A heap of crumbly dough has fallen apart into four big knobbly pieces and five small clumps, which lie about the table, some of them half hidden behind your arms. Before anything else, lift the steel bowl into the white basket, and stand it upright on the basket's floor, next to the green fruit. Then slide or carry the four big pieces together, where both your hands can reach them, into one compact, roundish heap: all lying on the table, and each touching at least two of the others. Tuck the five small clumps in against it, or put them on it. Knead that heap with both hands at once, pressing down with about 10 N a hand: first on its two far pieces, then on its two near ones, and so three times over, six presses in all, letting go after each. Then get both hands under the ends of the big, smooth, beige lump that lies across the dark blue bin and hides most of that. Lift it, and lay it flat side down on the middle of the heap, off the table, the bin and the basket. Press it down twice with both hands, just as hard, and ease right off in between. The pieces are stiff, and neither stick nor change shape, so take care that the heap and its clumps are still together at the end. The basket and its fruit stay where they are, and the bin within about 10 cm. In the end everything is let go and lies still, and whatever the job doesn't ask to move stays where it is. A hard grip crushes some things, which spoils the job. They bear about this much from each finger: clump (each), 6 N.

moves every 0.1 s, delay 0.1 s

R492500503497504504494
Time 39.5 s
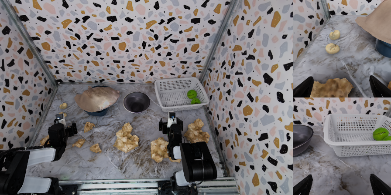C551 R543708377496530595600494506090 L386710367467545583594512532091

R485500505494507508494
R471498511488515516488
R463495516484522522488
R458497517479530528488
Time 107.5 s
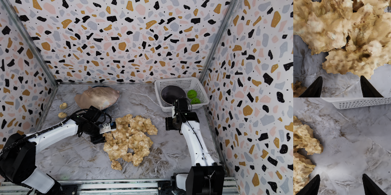C551 R546693356497592539600500506066 L443713351530593522546506411061

L435495548510459482500
L437497545510466484500
L453496536510479488500
L467496528509489491500
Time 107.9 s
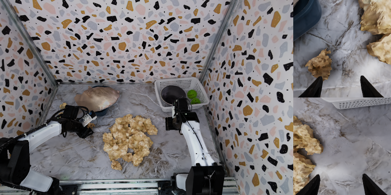C551 R546693356497592539600500506066 L419716363527588539579502439061

L487497518507497494500
L499496510505500495500
L505494506504502497500
L504493505504502497500
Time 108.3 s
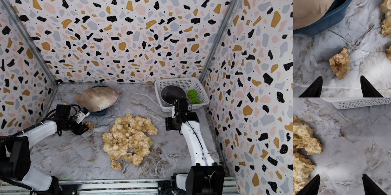C551 R546693356497592539600500506066 L415716366528586542582501443061

L503494505504502498500
L503494505504502498500
L502495504503501499500
L501496502
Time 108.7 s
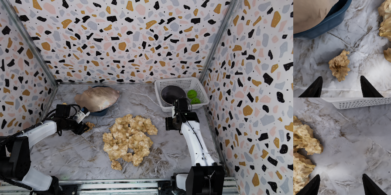C551 R546693356497592539600500506066 L415716367530585543581501442061

L500497501
L500497501
L500498500
L500498500
L500498500
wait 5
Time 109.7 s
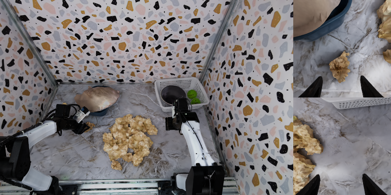C551 R546693356497592539600500506066 L416715368531584544581501442061

hold
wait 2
L502511503
L505522507
L507532511
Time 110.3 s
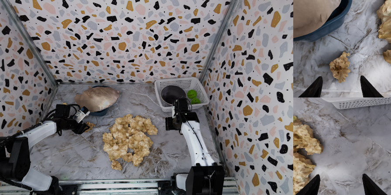C551 R546693356497592539600500506066 L416716368531584545581502442061

L507540514
L507534513
L505525513
L503514510
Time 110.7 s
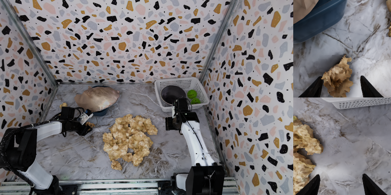C551 R546693356497592539600500506066 L418726370531585543581501441061

L501509507
L500508503
L500509501
L500510500
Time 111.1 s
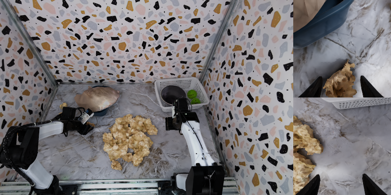C551 R546693356497592539600500506066 L418726372531583546581502441061

L500510499
L500509499498499500481
L500505499499500500481
L500501500500500500489
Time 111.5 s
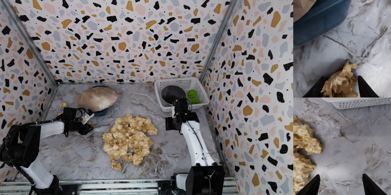C551 R546693356497592539600500506066 L418728372531584545581501442043

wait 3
L500488500
L500476500
L507460488500504500500
L513445478501508500500
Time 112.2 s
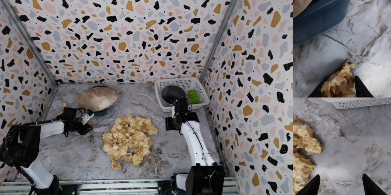C551 R546693356497592539600500506066 L418727370530586542581500442042

L527442459503516499500
L536451443502522499500
L543473426499527499500
L544493414496530499500
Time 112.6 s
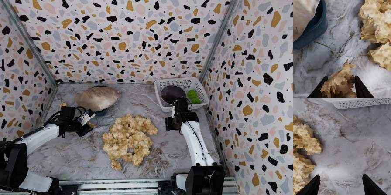C551 R546693356497592539600500506066 L428711357537583542570504429042

L540509417495528500500
L537514426497526499500
L528512447499520498500
L521509463501515497500
